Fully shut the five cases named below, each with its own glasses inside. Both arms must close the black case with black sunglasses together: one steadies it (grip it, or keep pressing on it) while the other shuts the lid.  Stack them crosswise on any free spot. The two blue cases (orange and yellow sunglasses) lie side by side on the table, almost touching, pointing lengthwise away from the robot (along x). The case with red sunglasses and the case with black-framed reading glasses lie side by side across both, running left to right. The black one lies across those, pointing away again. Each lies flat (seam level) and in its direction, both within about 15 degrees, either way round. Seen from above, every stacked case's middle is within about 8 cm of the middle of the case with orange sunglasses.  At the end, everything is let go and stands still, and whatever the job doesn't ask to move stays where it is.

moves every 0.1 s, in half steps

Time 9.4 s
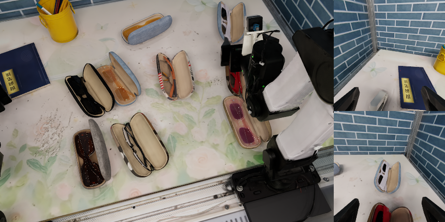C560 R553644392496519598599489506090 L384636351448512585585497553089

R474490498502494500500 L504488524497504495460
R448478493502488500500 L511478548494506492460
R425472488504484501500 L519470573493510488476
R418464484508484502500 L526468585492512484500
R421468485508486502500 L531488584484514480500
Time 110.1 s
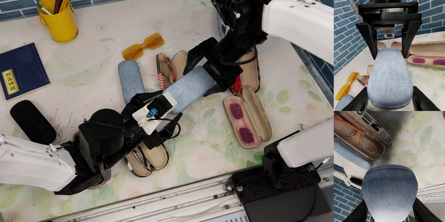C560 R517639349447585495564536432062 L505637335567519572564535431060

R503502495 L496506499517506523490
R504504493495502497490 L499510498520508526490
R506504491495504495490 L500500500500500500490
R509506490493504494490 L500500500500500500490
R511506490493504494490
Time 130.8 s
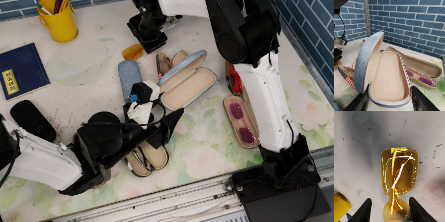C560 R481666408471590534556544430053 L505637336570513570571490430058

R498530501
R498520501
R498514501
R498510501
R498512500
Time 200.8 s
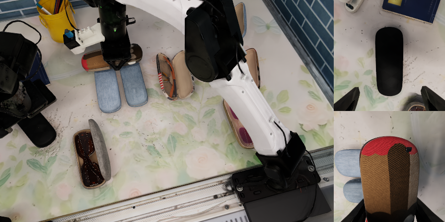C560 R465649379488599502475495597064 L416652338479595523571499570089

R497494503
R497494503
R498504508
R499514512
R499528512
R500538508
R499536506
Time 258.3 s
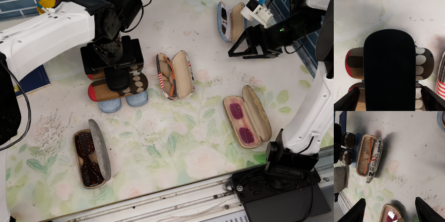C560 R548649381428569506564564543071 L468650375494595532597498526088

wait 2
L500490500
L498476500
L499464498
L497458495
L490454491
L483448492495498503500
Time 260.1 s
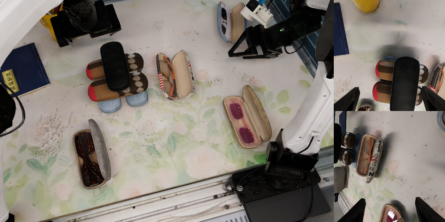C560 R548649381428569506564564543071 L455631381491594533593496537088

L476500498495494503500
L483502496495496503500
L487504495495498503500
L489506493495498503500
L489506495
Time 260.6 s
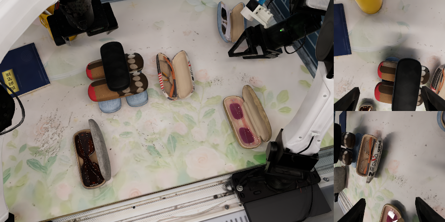C560 R548649381428569506564564543071 L453630381490594532592497538088

L489506495
L489506495
L491506496
L495504497
L497504497
hold
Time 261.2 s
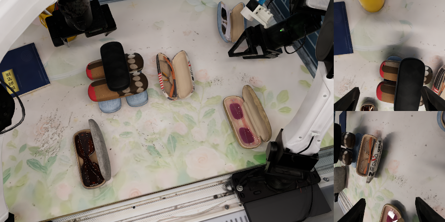C560 R548649381428569506564564543071 L452631381489595531592498539088

hold
hold
hold
hold
hold
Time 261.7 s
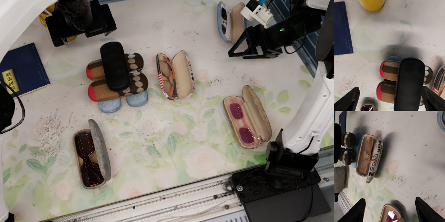C560 R548649381428569506564564543071 L452631381489595531592498539088

hold
hold
hold
hold
hold
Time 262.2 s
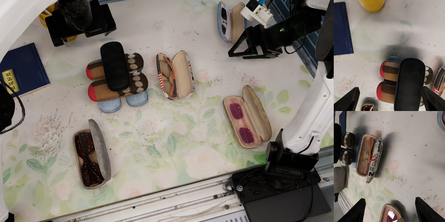C560 R548649381428569506564564543071 L452631381489595531592498539088

done
